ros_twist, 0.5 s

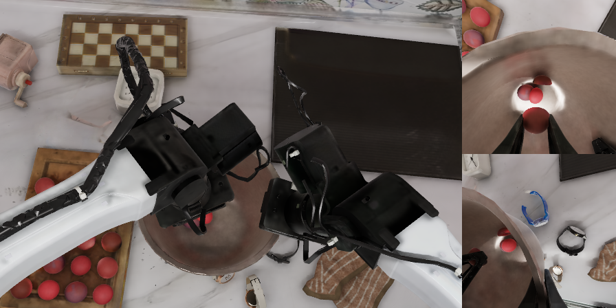R 232 -137 160, 30 26 -92, -18 -93 -32, 8. L 254 -25 155, 20 -13 -97, 34 -92 19, 29. Camera -4 -7 863, 42 -9 -90, -4 -100 8

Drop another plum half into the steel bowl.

right_twist: {linear: {x: 0.000, y: 0.000, z: 0.000}, angular: {x: 0.00, y: 0.00, z: 0.00}}
right_gripper: {position: 0.000}
left_twist: {linear: {x: 0.000, y: 0.000, z: 0.000}, angular: {x: 0.00, y: 0.00, z: 0.01}}
left_gripper: {position: 0.050}
